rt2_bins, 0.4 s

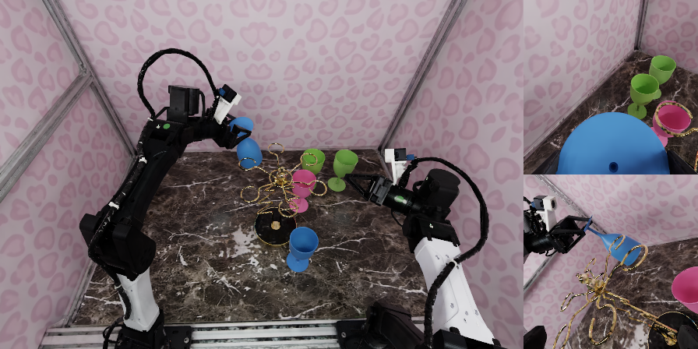R 305 -236 339, 62 78 -8, 50 -47 -72, 93. L 480 61 372, 53 -74 -42, -81 -58 0, 74. Camera -102 16 858, 64 -2 -77, -3 -100 0

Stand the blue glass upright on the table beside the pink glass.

0 123 135 138 140 137 121 1 137 141 159 97 128 142 86
